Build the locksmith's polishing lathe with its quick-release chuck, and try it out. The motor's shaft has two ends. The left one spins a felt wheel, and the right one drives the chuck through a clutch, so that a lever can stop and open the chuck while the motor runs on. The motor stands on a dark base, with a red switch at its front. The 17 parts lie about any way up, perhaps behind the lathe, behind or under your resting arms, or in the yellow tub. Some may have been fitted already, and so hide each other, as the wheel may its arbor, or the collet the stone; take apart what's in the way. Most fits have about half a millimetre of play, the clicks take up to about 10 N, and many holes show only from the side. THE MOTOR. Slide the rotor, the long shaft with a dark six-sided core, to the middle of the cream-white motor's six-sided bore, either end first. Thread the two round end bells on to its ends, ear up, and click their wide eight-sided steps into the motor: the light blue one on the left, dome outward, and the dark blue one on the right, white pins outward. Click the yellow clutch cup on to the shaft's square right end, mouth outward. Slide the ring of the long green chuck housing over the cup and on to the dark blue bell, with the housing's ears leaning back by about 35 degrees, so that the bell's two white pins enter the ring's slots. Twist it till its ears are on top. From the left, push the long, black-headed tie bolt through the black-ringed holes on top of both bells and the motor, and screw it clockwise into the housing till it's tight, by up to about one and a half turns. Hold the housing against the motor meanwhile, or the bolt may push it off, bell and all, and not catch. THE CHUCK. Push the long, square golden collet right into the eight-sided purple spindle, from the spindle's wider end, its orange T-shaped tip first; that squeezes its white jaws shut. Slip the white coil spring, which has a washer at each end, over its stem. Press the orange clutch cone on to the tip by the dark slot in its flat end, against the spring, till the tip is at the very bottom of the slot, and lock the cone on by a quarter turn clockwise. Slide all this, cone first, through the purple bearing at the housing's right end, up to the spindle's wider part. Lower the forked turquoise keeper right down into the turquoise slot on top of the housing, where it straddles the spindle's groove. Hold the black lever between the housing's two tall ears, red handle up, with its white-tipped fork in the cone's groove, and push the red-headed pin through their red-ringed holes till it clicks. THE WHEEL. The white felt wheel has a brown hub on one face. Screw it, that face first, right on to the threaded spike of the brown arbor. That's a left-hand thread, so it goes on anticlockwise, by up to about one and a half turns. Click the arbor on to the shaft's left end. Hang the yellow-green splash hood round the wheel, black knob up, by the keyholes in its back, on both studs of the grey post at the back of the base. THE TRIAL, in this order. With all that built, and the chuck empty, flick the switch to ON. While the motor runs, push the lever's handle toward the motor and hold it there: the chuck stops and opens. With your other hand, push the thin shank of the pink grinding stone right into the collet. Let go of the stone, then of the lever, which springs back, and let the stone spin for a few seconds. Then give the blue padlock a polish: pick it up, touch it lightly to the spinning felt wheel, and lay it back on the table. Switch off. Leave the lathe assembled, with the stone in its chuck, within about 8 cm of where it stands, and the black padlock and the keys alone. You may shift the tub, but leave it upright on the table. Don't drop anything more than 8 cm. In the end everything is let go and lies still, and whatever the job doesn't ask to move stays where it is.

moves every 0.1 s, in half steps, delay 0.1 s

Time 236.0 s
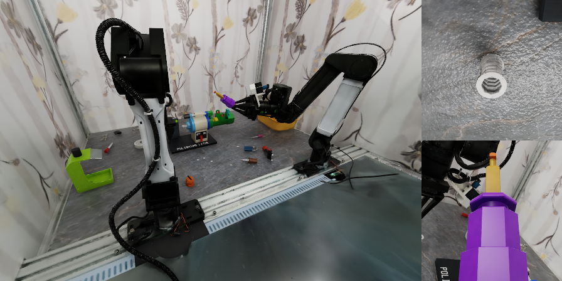C529 R523555424400492495499457590016 L456588392501600499591499542040

R513526500512498490490
R515528506512498490490
R515528506512498490490
R514528501509498489490
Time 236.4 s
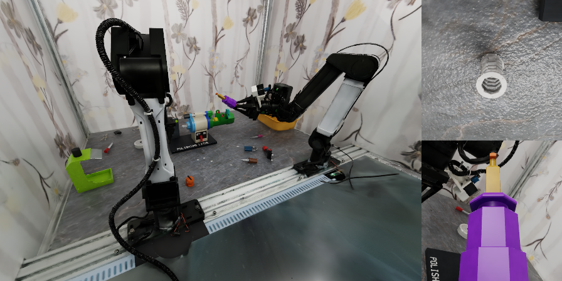C529 R525555425400494495499446584016 L456588392501600499591499542040

R509526498502498490490
R506524495497498490490
R505522493492498491490
R505522493491498492490
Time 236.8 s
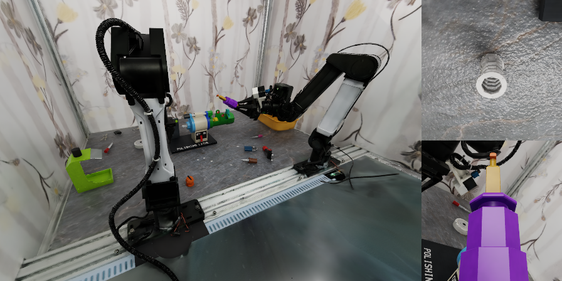C529 R526556426400495495499440580016 L456588392501600499591499542040

R503522495489498491490
R503522495489498491490
R503518497491498492490
R503514497493498495490
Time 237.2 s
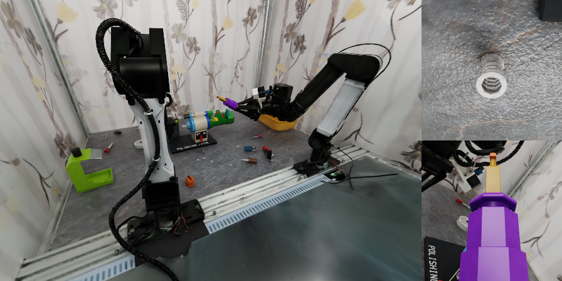C529 R526558425400497494497442581016 L456588392501600499591499542040

R502510499
R499504498
R500502500
hold
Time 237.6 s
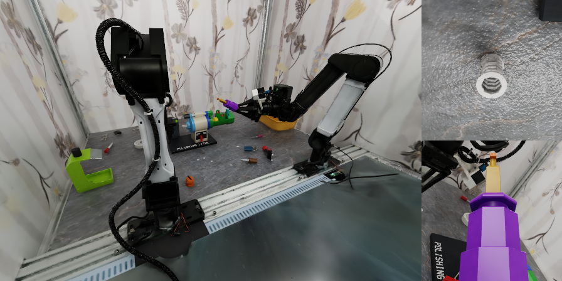C529 R527559425400499494496443582016 L456588392501600499591499542040

hold
hold
L495520509
L490542519
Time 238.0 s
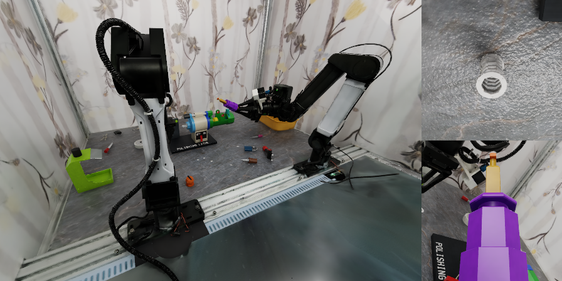C529 R527559425400498493495444583016 L456589392501600499591499542040

L486556527
L484554531
L484542534510500502500
L486522527510500502500
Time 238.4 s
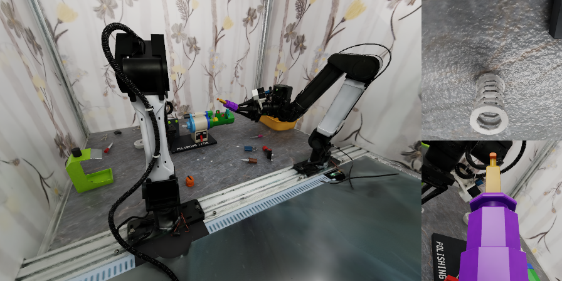C529 R527559425400499494495444583016 L455598395502600496591500542040

L488518520510500502500
L489518515507500502500
L491520508
L491520508
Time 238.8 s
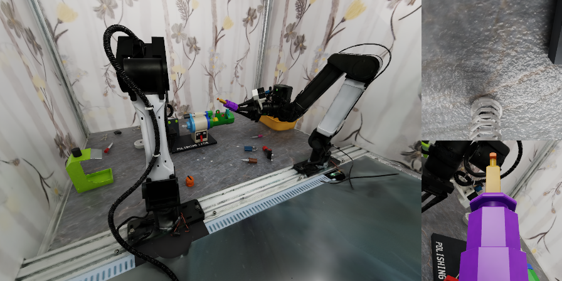C529 R527559425400499494495444583016 L455601396502600498591499542040

L491516508
L491514508
L491516508
L491514508
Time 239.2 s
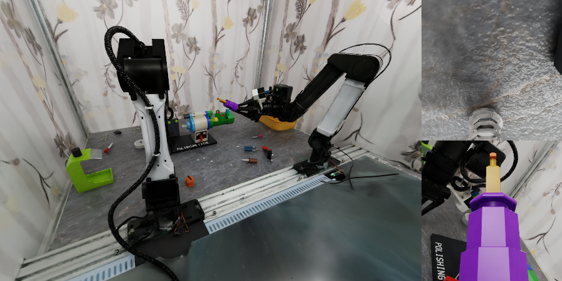C529 R527559425400498494496444583016 L455604396502600499591499542040

L492510506
L491504505
L491500505
L491500505
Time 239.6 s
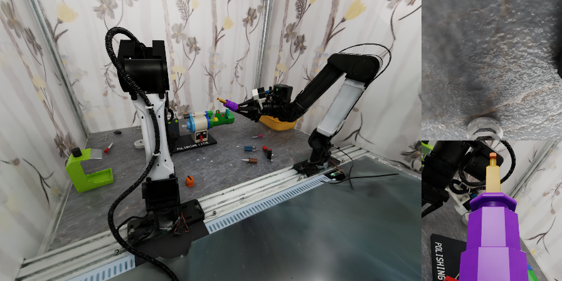C529 R527559425400498494496444583016 L455606397502600499591499542040

L493500504
L493500504
L494500502
L494500502
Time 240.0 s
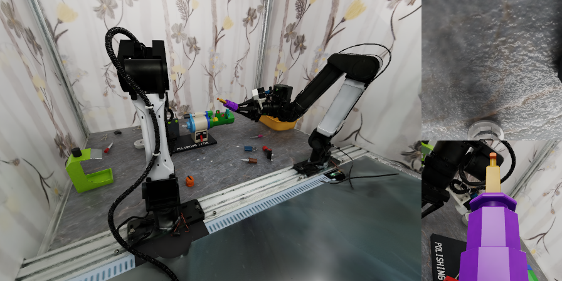C529 R527559425400498494496444583016 L455606397502600500591498542040

hold
hold
hold
hold
L500498500500500500460
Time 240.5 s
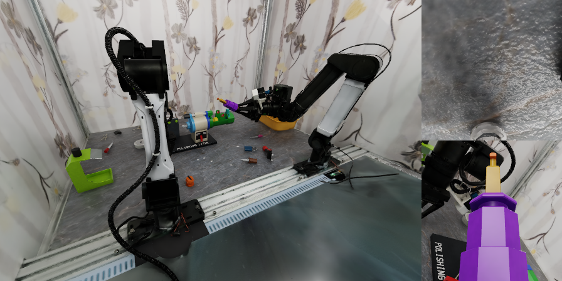C529 R527559425400498494496444583016 L454606397502600500591498542040

L500498500500500500460
L500498500500500500478
L500498500500500500478
L500498500500500500478
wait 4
L511456504506504495490
L522414505511510491490
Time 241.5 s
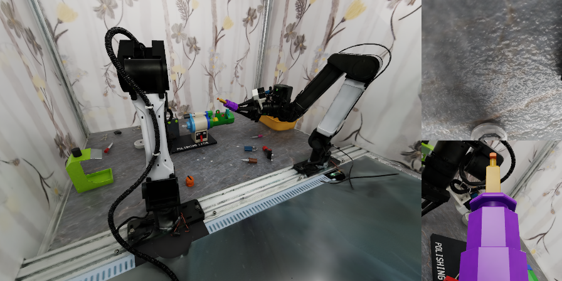C529 R527559425400498494496444583016 L454605397502600499591499542023

L541392512522518482490
L559384518531524474490
L574398514533528467490
L578410513530530464490
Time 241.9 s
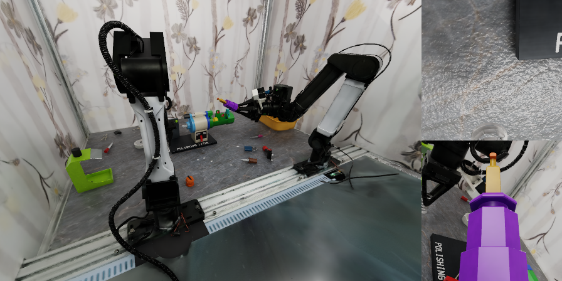C529 R527559425400498494496444583016 L458591399509599511593488534023

L582412515532532463490
L585406520536534462490
L586402522538534461490
L586398522540534461490
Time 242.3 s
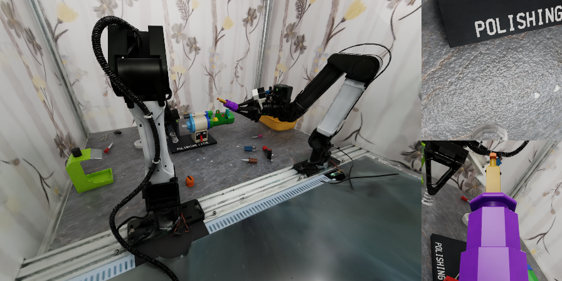C529 R527559425400498494496444583016 L468580401526594521594470519023

L588396521540534461490
L589396519542536460490
L589392519542536460490
L588390518542536460490
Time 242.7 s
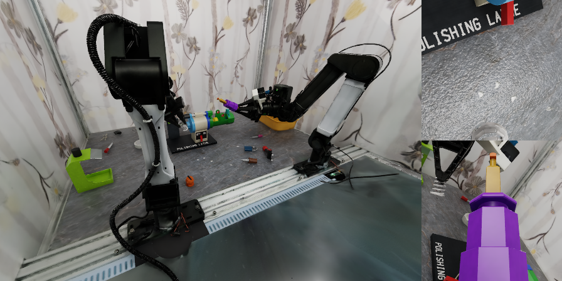C529 R527559425400498494496444583016 L478569404543585530589454501023

L588386518544536458490
L587384516545536460490
L588382515546536459490
L588378515549538459490
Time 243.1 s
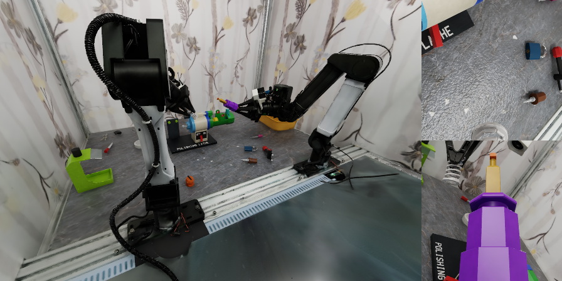C529 R527559425400498494496444583016 L488557407560572534579442483023

L581398519543532464490
L569418518537526472490
L560436515530518477490
L548446514526514481490
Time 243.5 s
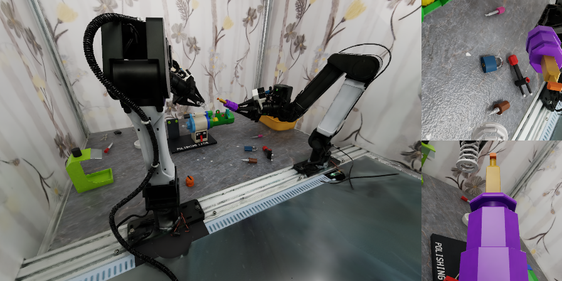C529 R527559425400498494496444583016 L496550409571561535570437467023

L541452512523512484490
L538458508520510483490
L538462505518510485490
L538464505518510485490
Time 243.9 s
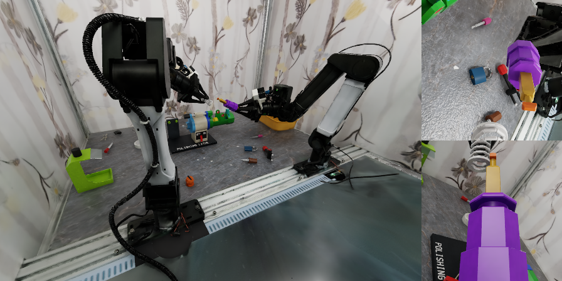C529 R527559425400498494496444583016 L500548412574557536568436464023

L537460503518512485490
L531460500517510486490
L524462498515510487490
L522464495514508488490
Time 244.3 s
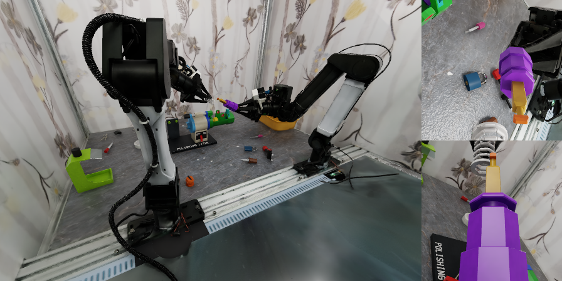C529 R527559425400498494496444583016 L502547413575555537566436462023

L522466495514508488490
L520466493514510488490
L520466493512510490490
L516468494512508493490
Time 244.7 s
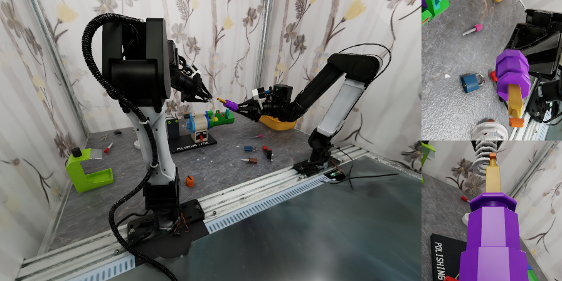C529 R527559425400498494496444583016 L503546412577553537564435460023

L512476495509506495490
L507484499507504496490
L501494502
hold
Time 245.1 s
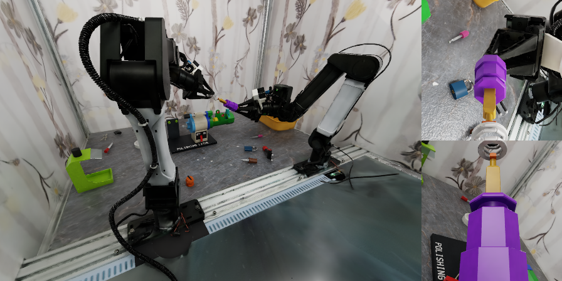C529 R527559425400498494496444583016 L505543412579549537561435455023

hold
L498504501
L498504501
L498504501
L498504501
L498504501
L498504501
L498504501
L498504501
L498504501
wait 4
L497506503498498501490
L498508504497500503490
L499510506
L504510507
L505510509
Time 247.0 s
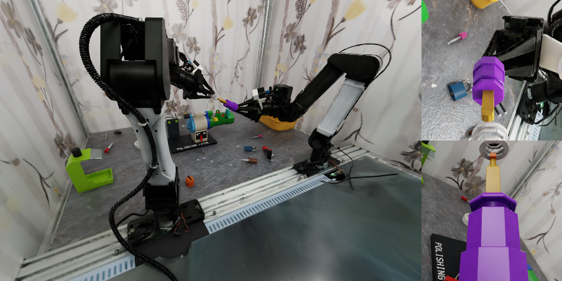C529 R527559425400498494496444583016 L505543412579549536561435455023

L508508509498498501490
L510508512
L513512515
L509510514
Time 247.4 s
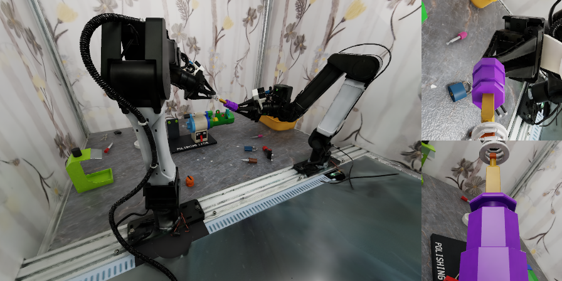C529 R527559425400498494496444583016 L506544413579549536561435455023

L510512512
L512512514
L510512512
L512512514
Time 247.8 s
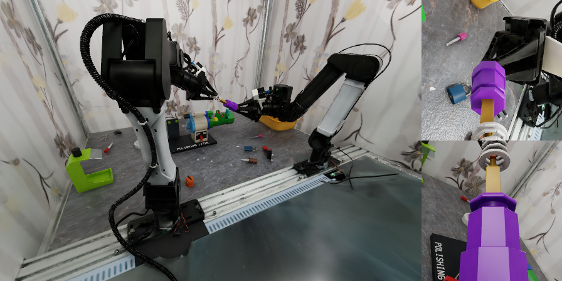C529 R527559425400498494496444583016 L508545413579549536561435455023

L512514514
L510514512
L512514514
L514512514
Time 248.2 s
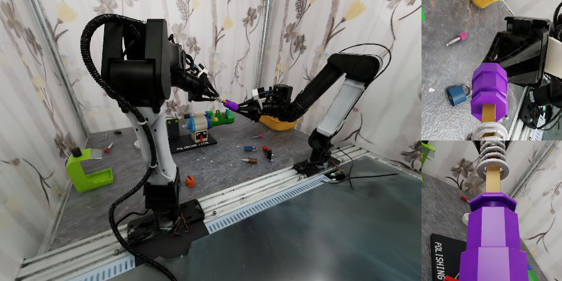C529 R527559425400498494496444583016 L510546414579550536561435455023

L512512514
L513512513
L514512514
L512510514
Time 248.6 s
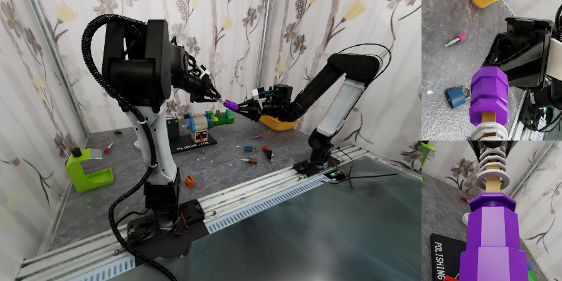C529 R527559425400498494496444583016 L511547415579550536561435455023

L513512513
L513512510
L512512508
L508508506
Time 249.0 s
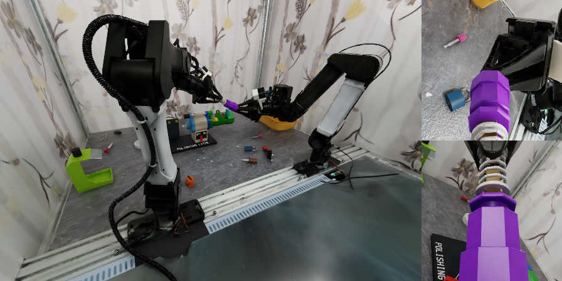C529 R527559425400498493495444583016 L513549416579550536561435455023

L502506506
L502504506
L502504506
L502504506
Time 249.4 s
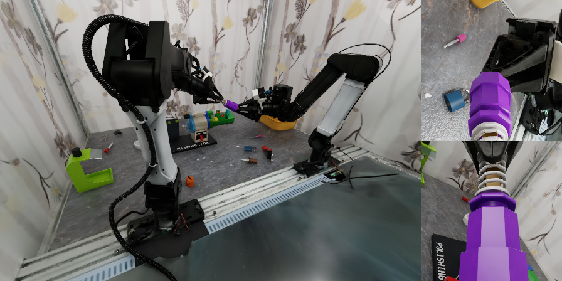C529 R527559425400498493495444582016 L514549416579550536561435455023

L501504504
L500504503
L500504503
hold
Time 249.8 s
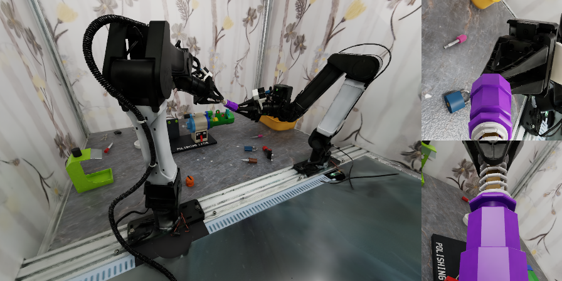C529 R527559425400498493495444583016 L514549416579550536562435456023

hold
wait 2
L498502501500502500514
L498502501500502500511
L500500500500502500509
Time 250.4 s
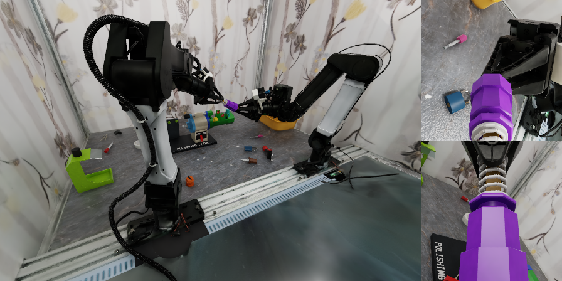C529 R527559425400498493496444583016 L514550417579550536562435456034

L499496498
L500494497
L500494497
L476486481500502503500
